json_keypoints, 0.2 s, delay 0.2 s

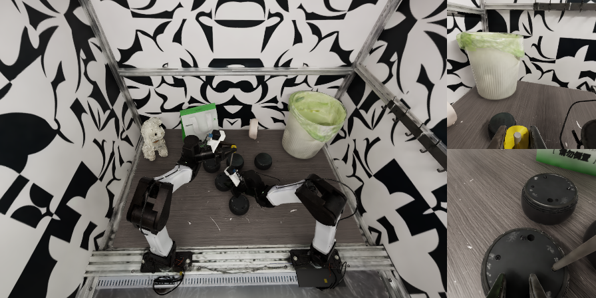R 335 49 57, 54 67 -51, 78 -62 0, 22. L 383 32 268, 23 -97 0, -97 -23 3, 22. Camera -129 98 898, 63 -3 -78, -2 -100 2
{"right": {"points": [270.2, -31.5, 118.2, 318.3, 62.0, 56.7, 350.9, 35.9, 56.8]}, "left": {"points": [355.6, 148.7, 267.0, 362.8, 27.0, 268.1, 403.9, 36.8, 266.9]}}

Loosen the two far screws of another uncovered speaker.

{"right": {"points": [264.8, -35.6, 111.7, 308.6, 56.0, 44.5, 341.5, 30.6, 44.1]}, "left": {"points": [353.6, 150.9, 262.4, 372.7, 32.0, 262.9, 392.1, 36.8, 262.2]}}
